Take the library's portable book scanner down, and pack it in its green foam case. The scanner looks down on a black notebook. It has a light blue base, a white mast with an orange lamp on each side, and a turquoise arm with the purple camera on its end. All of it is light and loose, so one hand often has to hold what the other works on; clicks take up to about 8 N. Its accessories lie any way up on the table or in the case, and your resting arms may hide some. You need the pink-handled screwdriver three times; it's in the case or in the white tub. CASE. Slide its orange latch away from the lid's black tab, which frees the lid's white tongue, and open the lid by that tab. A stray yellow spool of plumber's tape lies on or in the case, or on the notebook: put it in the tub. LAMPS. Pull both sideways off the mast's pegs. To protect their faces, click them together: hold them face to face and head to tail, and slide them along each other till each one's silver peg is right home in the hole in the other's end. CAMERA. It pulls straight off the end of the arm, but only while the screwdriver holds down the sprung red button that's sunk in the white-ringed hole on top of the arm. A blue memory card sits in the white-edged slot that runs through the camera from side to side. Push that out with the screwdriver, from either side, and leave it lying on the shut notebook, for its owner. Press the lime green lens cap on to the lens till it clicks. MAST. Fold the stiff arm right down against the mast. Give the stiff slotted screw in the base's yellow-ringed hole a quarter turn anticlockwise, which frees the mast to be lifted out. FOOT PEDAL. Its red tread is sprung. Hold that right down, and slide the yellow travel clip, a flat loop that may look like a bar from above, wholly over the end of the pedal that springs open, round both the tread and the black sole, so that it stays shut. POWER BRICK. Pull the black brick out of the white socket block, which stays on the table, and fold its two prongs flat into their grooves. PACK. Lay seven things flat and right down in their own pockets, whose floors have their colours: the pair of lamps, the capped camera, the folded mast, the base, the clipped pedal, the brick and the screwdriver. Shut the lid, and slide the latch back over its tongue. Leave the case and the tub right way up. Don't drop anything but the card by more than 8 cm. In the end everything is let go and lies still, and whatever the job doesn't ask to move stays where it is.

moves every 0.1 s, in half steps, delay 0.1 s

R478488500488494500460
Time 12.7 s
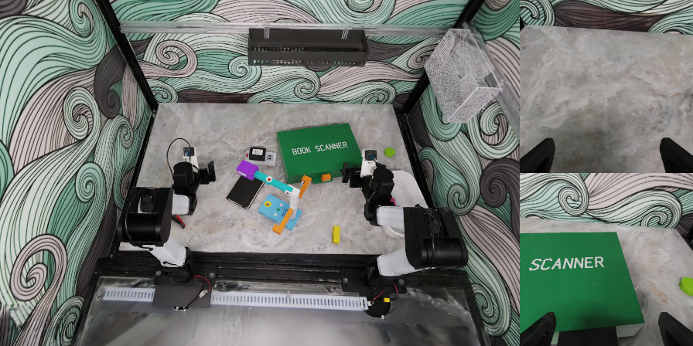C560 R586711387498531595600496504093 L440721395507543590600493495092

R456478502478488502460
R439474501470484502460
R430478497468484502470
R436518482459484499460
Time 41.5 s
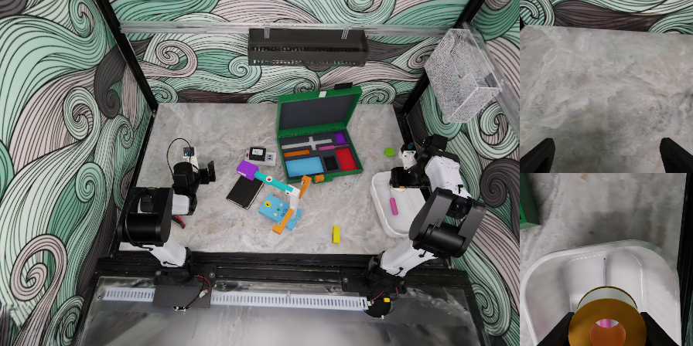C560 R621716367503597526600498495057 L440721395507543590600493495092

R495492505507498503490
R495492505507498503490
R495488507507498503490
R495488505507498503490
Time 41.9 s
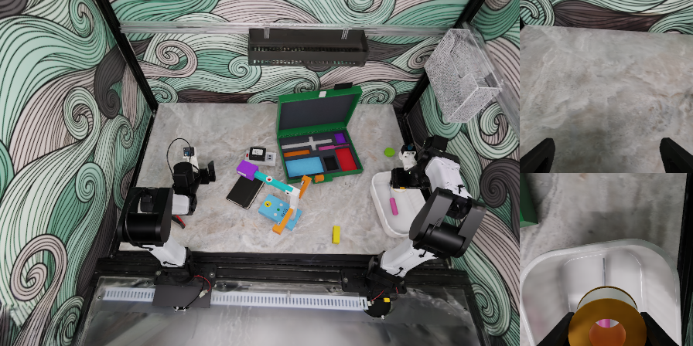C560 R621717367503597526600498495057 L440721395507543590600493495092

R495490505
R496490503
R498490502
R500490500
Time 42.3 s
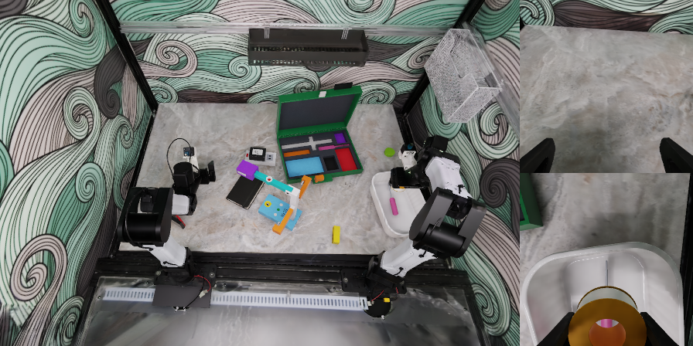C560 R620717368501596527600500496057 L440721395507543590600493495092

R500492500
hold
hold
hold
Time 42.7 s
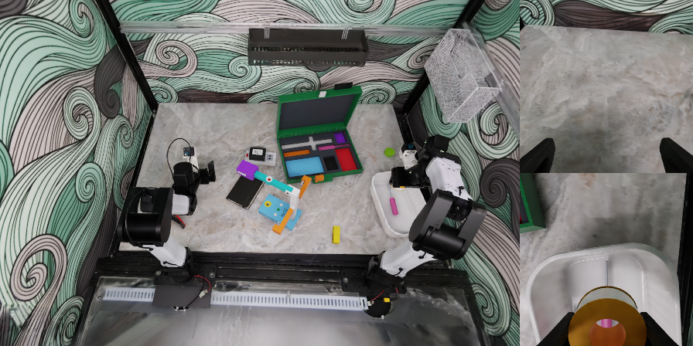C560 R620716368502596529600499496057 L440721395507543590600493495092

hold
R502502469494500499490
R505502438490500500490
R506500424486500501490
R504500412484500499490
R503502408480498500490
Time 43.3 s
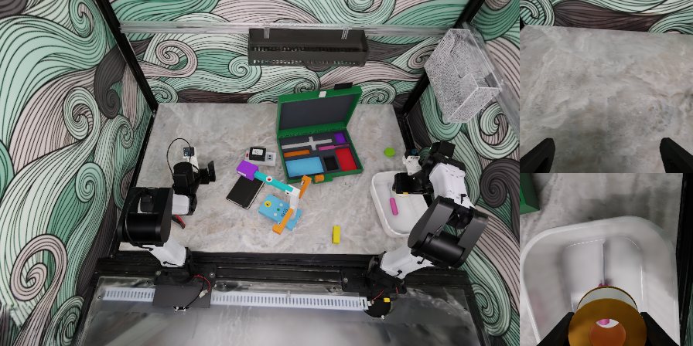C560 R622715360502596527600499495057 L440721395507543590600493495092

R499506409480496500490
R503508406478496500490
R502510402478496500490
R501512408478496500490
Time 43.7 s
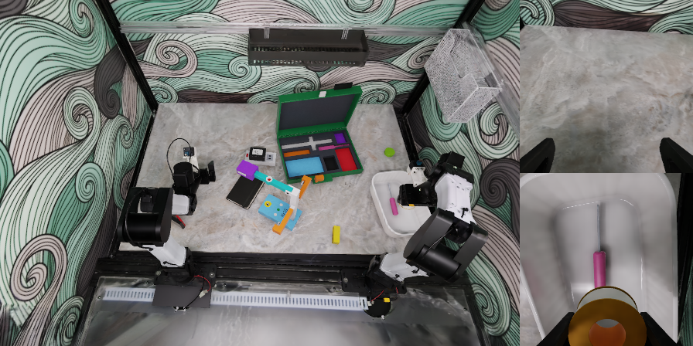C560 R622715348502598521600499495057 L440721395507543590600493495092

R500536423480496500490
R498556443482496501490
R499560460484496501490
R507554480491498498490
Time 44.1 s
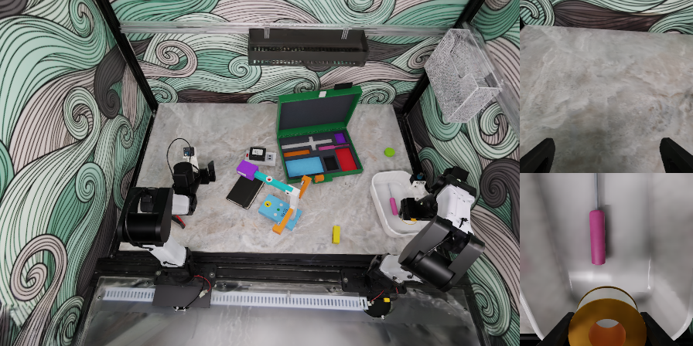C560 R622720337500599514600500495057 L440721395507543590600493495092

R511546496495498497490
R512546498
R510544498493498497490
R508538499
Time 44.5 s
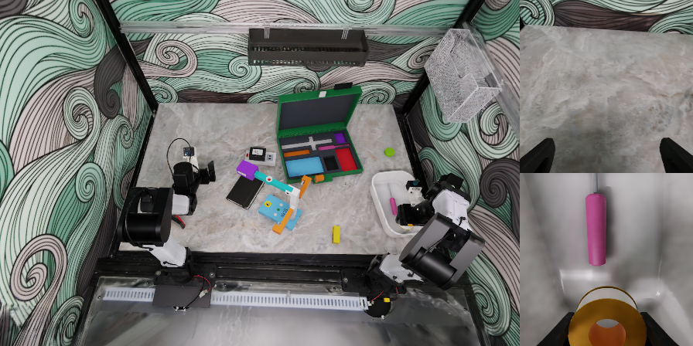C560 R622726335500599513600500496057 L440721395507543590600493495092

R506528497
R505524495
R505526493
R502530491494500501490
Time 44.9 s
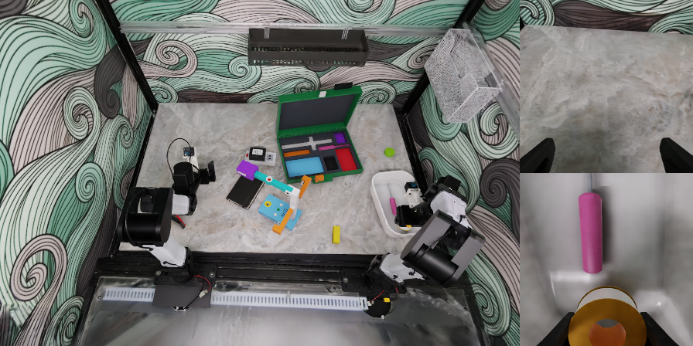C560 R623729336502599514600499496057 L440721395507543590600493495092

R502532491492500501490
R501528494492500501490
R503520493494500501490
R501516494494500501490
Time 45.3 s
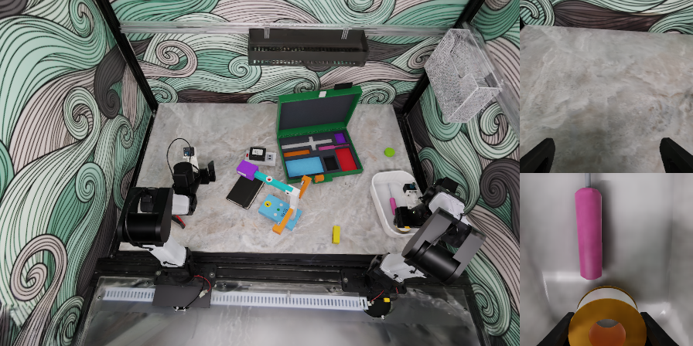C560 R623732336502599514600499496057 L440721395507543590600493495092

R500514492492500501490
R498512490492500501490
R498512490492500501490
R498512490492500501490
R498512490492500501490
